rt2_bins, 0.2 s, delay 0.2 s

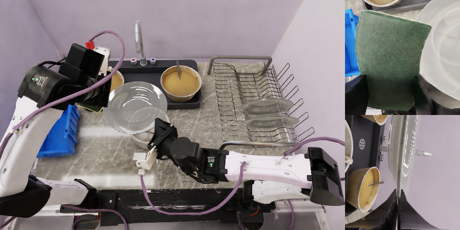R 200 43 275, 69 70 -20, 15 14 98, 4. L 260 230 346, 68 10 -73, -11 -97 -23, 53. Camera -121 9 860, 51 -3 -86, -2 -100 2

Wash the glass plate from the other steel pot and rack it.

0 128 128 127 147 122 127 255 125 149 129 128 128 128 163
